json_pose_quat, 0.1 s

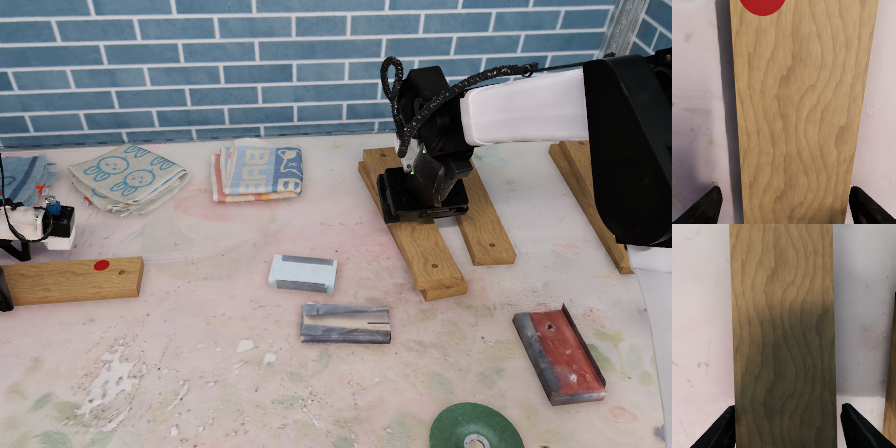R 494 -139 35, 42 7 -90, 17 -99 0, 69. L 385 388 18, 3 -18 -98, -99 -11 -1, 84. Camera -124 1 561, 75 -4 -66, -3 -100 3
{"right": {"position": [0.494, -0.139, 0.035], "rotation": [0.016, -0.972, -0.083, -0.218], "gripper": 0.069}, "left": {"position": [0.385, 0.388, 0.018], "rotation": [0.056, 0.743, -0.664, 0.071], "gripper": 0.084}}

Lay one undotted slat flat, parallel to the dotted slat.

{"right": {"rotation": [0.020, -0.972, -0.086, -0.218], "gripper": 0.028}, "left": {"position": [0.384, 0.382, 0.049], "rotation": [0.068, 0.745, -0.659, 0.072]}}
